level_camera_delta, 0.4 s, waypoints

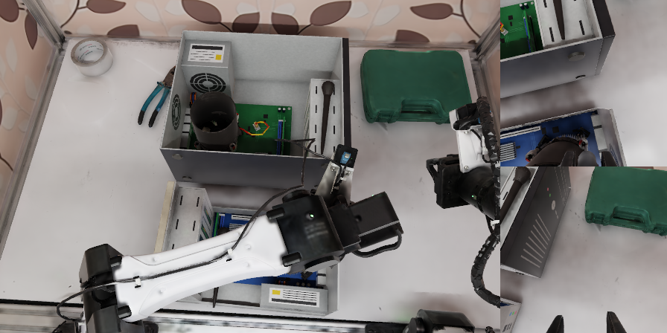R 299 599 269, -12 72 68, 99 1 16, 29. L 113 651 217, 17 82 55, 95 1 -32, 17. Camera 857, -2 91 41, 100 2 0

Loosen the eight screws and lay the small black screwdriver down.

R500500500500500500500 L491497495500471503483
